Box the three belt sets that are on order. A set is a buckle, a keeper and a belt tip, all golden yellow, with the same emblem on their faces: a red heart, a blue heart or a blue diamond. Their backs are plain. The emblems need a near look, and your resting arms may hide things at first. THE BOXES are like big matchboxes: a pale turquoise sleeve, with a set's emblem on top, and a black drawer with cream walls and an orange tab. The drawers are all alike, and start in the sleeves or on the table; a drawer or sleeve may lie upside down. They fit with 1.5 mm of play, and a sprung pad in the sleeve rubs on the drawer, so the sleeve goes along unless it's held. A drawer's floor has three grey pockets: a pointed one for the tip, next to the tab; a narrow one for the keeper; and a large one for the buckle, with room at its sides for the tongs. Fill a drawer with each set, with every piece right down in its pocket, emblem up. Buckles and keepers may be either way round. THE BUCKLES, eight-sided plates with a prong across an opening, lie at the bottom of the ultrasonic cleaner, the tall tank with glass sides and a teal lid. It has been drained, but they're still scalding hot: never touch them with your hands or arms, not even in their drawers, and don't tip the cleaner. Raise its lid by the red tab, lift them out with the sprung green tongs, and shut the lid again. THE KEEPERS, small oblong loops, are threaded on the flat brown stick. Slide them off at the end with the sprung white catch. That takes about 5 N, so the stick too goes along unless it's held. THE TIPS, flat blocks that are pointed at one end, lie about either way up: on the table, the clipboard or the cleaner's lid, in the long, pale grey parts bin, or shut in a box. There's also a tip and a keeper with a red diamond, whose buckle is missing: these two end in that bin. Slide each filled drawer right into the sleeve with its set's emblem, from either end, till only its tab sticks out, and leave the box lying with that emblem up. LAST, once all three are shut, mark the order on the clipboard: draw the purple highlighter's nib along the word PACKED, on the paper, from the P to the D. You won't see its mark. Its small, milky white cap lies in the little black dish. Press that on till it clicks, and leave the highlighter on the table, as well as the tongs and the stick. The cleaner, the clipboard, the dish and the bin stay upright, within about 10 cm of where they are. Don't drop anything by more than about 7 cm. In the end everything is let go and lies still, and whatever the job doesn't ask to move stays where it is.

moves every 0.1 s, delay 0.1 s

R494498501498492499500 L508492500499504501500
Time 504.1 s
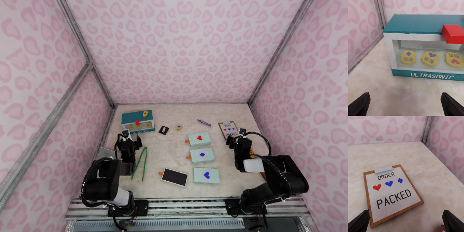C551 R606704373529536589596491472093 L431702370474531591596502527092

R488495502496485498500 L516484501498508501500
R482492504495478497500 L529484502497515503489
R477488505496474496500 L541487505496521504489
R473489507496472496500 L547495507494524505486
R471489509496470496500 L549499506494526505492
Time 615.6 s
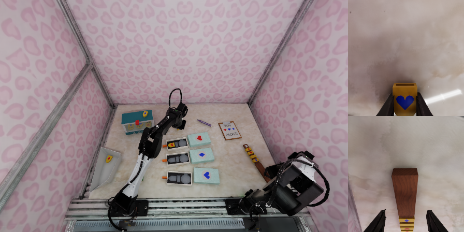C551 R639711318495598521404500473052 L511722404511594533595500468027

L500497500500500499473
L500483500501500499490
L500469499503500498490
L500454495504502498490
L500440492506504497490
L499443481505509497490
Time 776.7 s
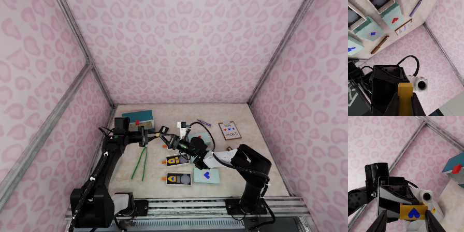C551 R486658348410479537505582557048 L484661349587535534491443582016

R497506501 L501499499
R498505500 L501499499
R499503499
R502497501
R503495501
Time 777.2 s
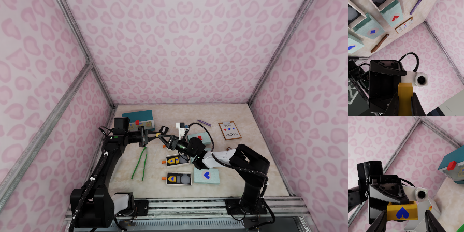C551 R484662348409483538507583555048 L484661349588534533491444582016

R503495501
R503495501
R503495501
R502495500
R502495499
R501495499
R501496499
R501497499
R501498500
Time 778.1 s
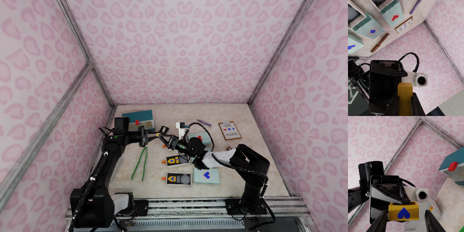C551 R484661348409482538507583555048 L484660349588534533491443582016

hold
hold
hold
R500499499500500500460
R500499499500500500460
R501500500500500500466
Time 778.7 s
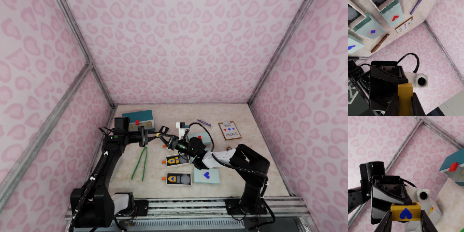C551 R484660348409481538506583556035 L484661349588534533491444582016

R501499500500500500466
R501500500500500500466
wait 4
L500501500500500500517
L500501500500500500517
L489500498500500500514
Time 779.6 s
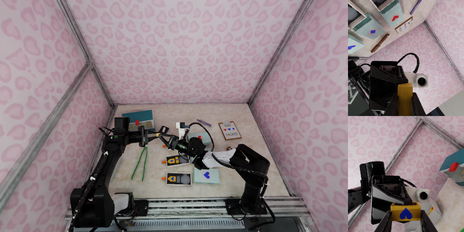C551 R484660348409481538506583556035 L484661349588534533491444582024

L477499496
L466494491
L461490485
L469489479500505498500
L485492478499506496500
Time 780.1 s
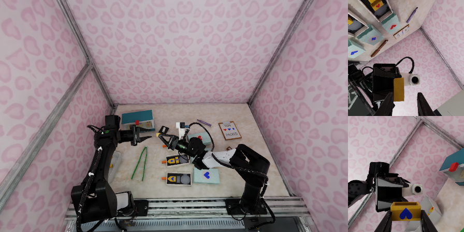C551 R484660348409481538506583556035 L472659350585538537490442581031

L499496479498506495500
R504509495503497493490 L505496483498505494500
R508517490507494487490 L504495489499503494500
R510526484509491481490 L503494493499501494500
R510532483511490478490 L503494495499501494500
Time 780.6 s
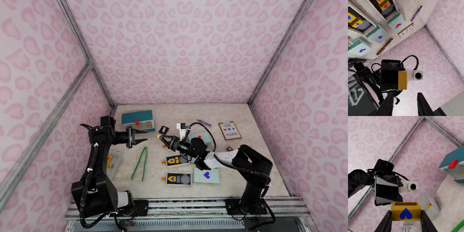C551 R486662346407485534508580559035 L469659346586538533495442581031

R508538481511488475490 L502495496499500495500
R507542479511487474490 L501497497499500497500
R508543479511487473490 L500499498
R509545478510487473490
R510546478510487473490
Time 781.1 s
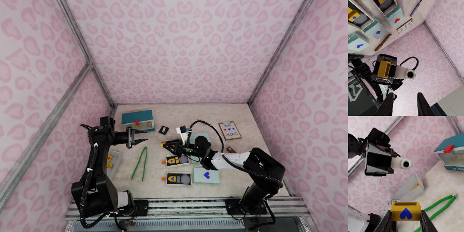C551 R491670338402504520518567572035 L470657345588534532492443582031

R511548478510487472490
R512549477510487472490
R513549476509487472490
R513547475509487472490
R514545476509487473490
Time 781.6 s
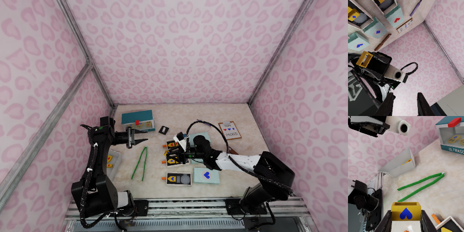C551 R496682331405530509523549584035 L470657345588534532492443582031

R513542476510486473490
R512538477511486474490
R513535479512487474490
R515534480512488474490
R516534480512488474490
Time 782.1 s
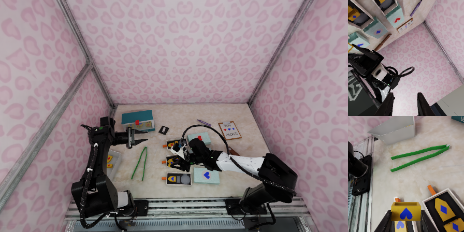C551 R501695322416555500520530593035 L470657345588534532492443582031

R516534481512488474490
R513525488508492480490
R513524489507493481490
R512524491507494481490
R511524489507493482490
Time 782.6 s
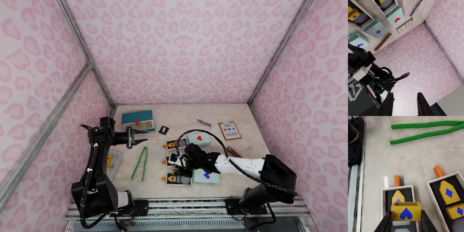C551 R505703316431572499513514598035 L470657345588534532492443582031

R509520492504495485490
R509520494503496486490
R509519495502497486490
R507519493502497486490
R508520493502497487490
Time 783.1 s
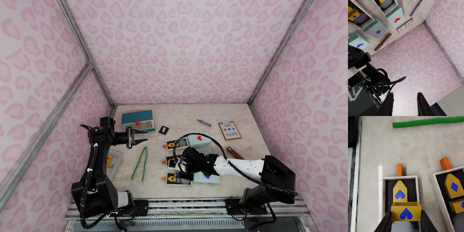C551 R507707313439579501507504600035 L470657345588534532492443582031

R508520493501497487490
R508520494501497487490
R508520494501497487490
R507517495500498489490
R506513497499499491490
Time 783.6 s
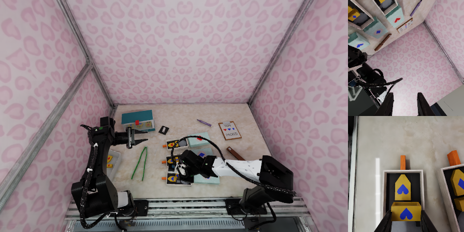C551 R509710312445583502504500600035 L470657345588534532492443582031

R505511498499499492490
R504511498498499493490
R503511498498499493490
R503511497498500493490
R504509497498500494490
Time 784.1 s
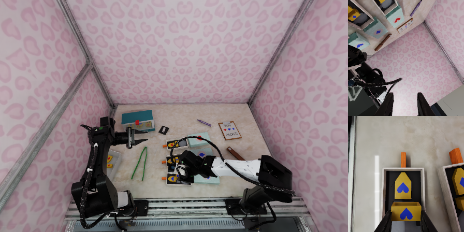C551 R509711312447585502503499600035 L470657345588534532492443582031

R504506497499500496490
R503503499
hold
hold
hold
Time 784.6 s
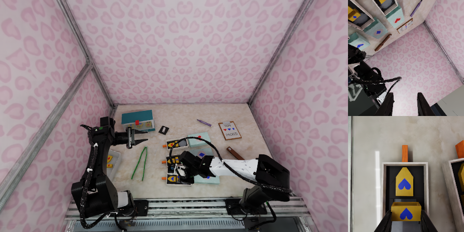C551 R510713311451587501503500600035 L470658345588535532492443582031

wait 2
R500503499
R501505499
R501508498
R502511498
R503514498
R504515498
R504512498
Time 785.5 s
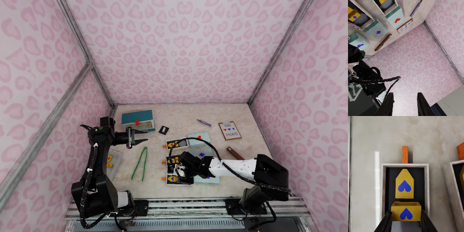C551 R510714311451587501503500600035 L470658345588535532492443582031

R504508498
R504506498
R505507498
R504505498
R502502499
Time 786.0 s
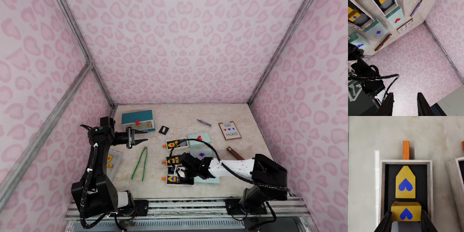C551 R510717310451587501503500600035 L470658345588535532492443582031

hold
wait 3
R500500500
R500501500
R500503500
R500504500
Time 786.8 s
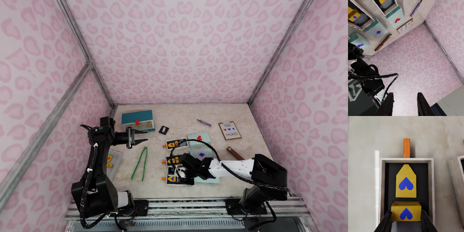C551 R511717310451587501503500600035 L470658345588535532492443582031

R500504500
R500505500
R500505500
R500504500
R500504500
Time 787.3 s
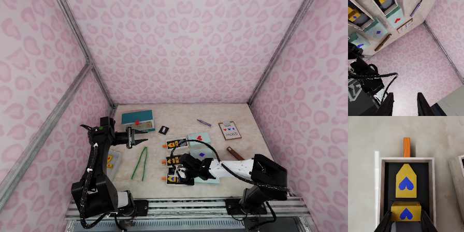C551 R511718310450587502503500600035 L470658345588535532492443582031

R500504500
R500504500
R501504500
hold
hold
hold
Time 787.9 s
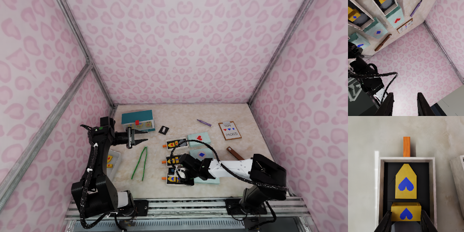C551 R510718310451587501503500600035 L470658345588535532492443582031

R501501500499501499514 L498503504504501507500
R501501500499501499506 L496507509508503514500
L494510513511503520500
L491510517514504523500
L490511519514504525500
L489512520515504526500
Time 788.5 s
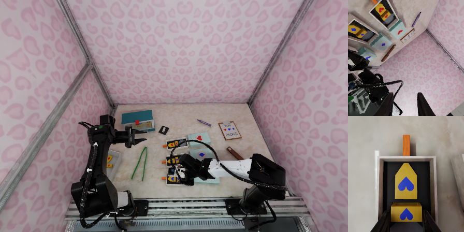C551 R511719310451587501503501600041 L468661347582546534504436577031

R500495500 L489512521515504526500
R500492500 L488512521515504526500
R499481500 L487511523516504527505
R498470501 L487510524517503527505
R496458502502500503500 L486509525517503527500
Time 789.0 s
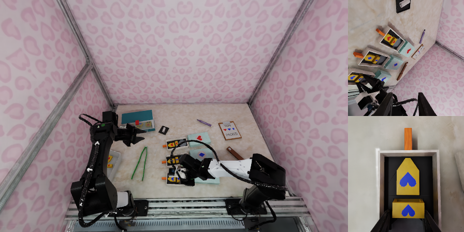C551 R512719310454589500504502600041 L464667352567563538527431567034

R495451502502500504500 L486507525518503527500
R496462501502500503500 L485507524518503527500
R498476500 L485507524518504528500
R501489498 L485508523518503528500
R500491498 L485507523518503528500
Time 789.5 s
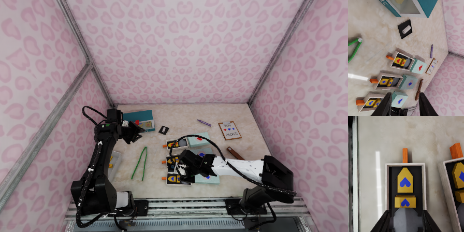C551 R511709310452588501504501600041 L460672358549574546551433554036

R497489500 L485506523519503528500
R496489500 L484503525519503528500
R495488501501499503500 L484502526520503528505
R495489501501499503500 L484500528520503528505
R497493501 L484499528521503528500
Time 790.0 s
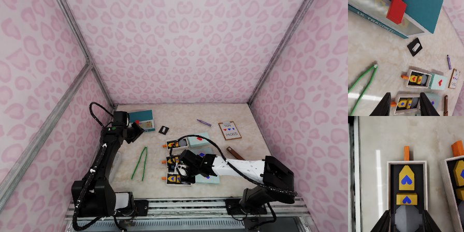C551 R511707310453588501504501600041 L456679363528579555572445542039

R499497500 L484497529521503528500
L484495529522503528500
L484493529522503528500
L485491529523502528500
L485489530523502528500
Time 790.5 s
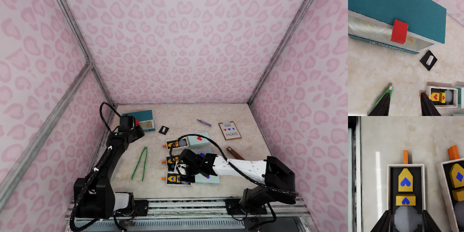C551 R511706310452587502504500600041 L452686368509575565589464529040

L488484526520501521500
L489481526519501519500
L490481525519501518500
L492486523517501518500
L494487519514501514500
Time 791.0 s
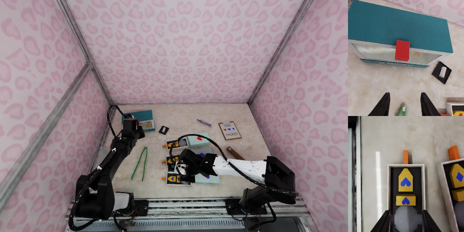C551 R511706310451587502504500600041 L448687373496566575596482521040

L494486519514500513505
L494488519513500513505
L494492518513500513500
L495492518513500514500
L496489517512500512500
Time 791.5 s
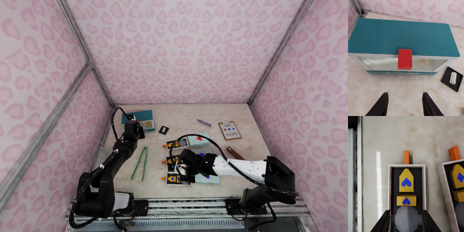C551 R511706310451587501503501600041 L445689376489558581598494518045

L498486515510500508500
L498484513509499505500
L499486511508499504500
L499488510507499503500
L500489509506499503500
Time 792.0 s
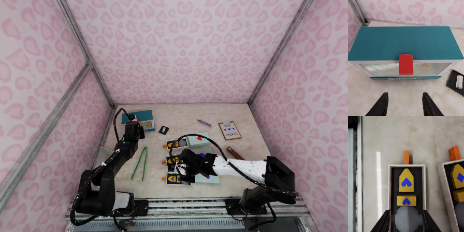C551 R511706310451587501503501600041 L445688378487554583599499516045

L500491507505499502500
L501493505504499501500
L500494504
L500497502
hold
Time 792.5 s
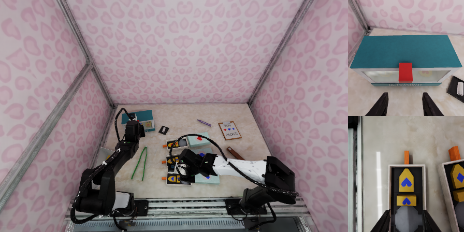C551 R511706310451587501503501600041 L444686380485549586599501517045

hold
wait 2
L498502507
L495505513500499500500
L495503513
L496498515
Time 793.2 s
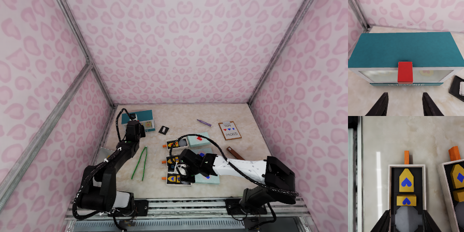C551 R511706310451587501503501600041 L444689381484551584598502517045

L496491516504500499500
L495491518504500499500
L496492514503500499500
L497493512503500499500
L498493512503501499500
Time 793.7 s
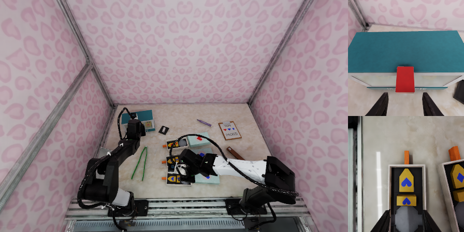C551 R511706310451587501503501600041 L444692385483552584598502518045

L497494513503501499500
L497494513503501499500
L497493512503500499500
L497491510503500499500
L498490508503501499500
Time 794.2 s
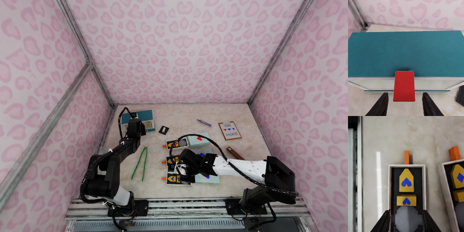C551 R511706310451587501503501600041 L443693387483552584598502518045

L498490507503501499500
L497490506503501499500
L497491506503500499500
L498491506
L499492505
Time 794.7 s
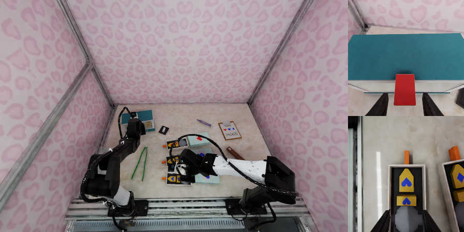C551 R511706310451587501503501600041 L443692388483551585598502518045

L500495503
hold
hold
hold
hold
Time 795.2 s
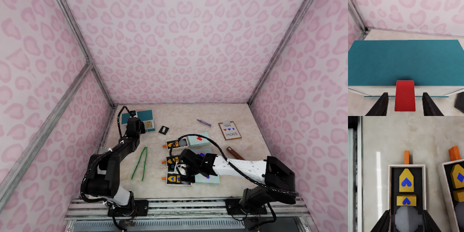C551 R511706310451587501503501600041 L443691389484549586598501518045

L500500500500500500471
L500501500500500500471
L500493500500500500485
L499486500500500500495
L499475503500500500495
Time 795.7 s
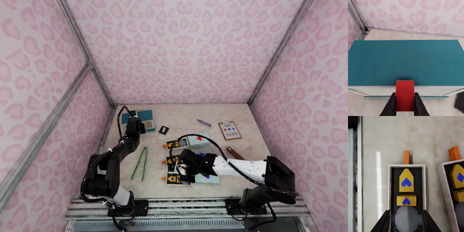C551 R511706310451587501503501600041 L443691389484549586598501518022

L498465506500500500495
L497456511502500500505
L496449517504500501500
L495444524507500502500
L493439530510500502500
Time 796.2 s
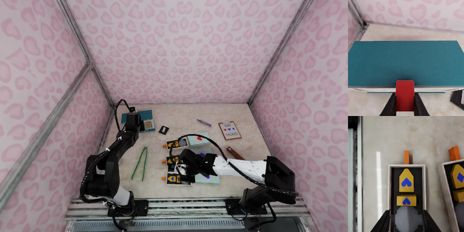C551 R511706310451587501503501600041 L443687389486559580598500518022

L492435539514500503500
L491433544516499503500
L490435549517499503500
L490439550517499503500
L489447549516499503500
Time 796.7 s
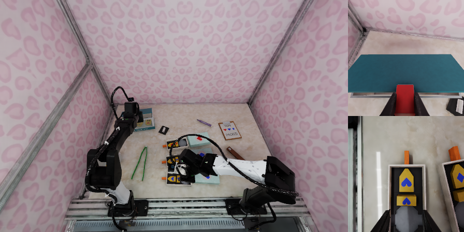C551 R511706310451587501503501600041 L441678399487561578599501517022

L489456546515499503500
L490465536513499502500
L491474531511499502500
L492480528509499502500
L492483527508499502500
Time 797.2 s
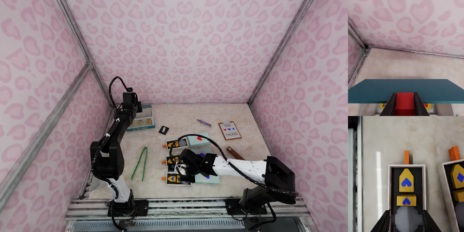C551 R511706310451587501503501600041 L439669411486555582599500516022

L493486524507499502500
L494489518506499501500
L494492516506499501500
L494493515505499501500
L494494517505499501500
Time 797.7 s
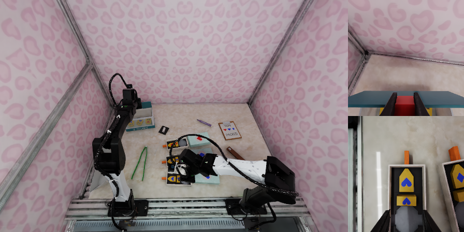C551 R511706310451587501503501600041 L438667417486553584599500517022

L494496518505499501500
L494497516504499501500
L495498512504499501500
L495498510503499501500
L495498508503499501500
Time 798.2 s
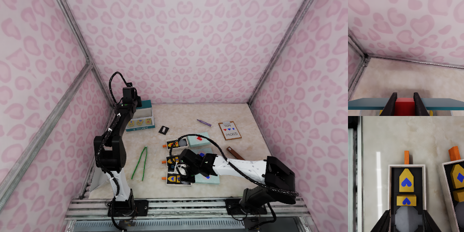C551 R511706310451587501503501600041 L438666420486552584599501517022

L495498508503499501500
L496499507503499501500
L496499507503499501500
L496499506503499501500
L496499505
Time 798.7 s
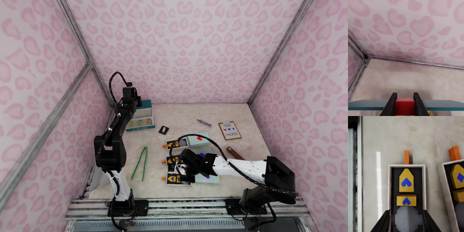C551 R511706310451587501503501600041 L437666421486551585599501516022

L497499503
L497499501
L497500500
L497500500
L497500499
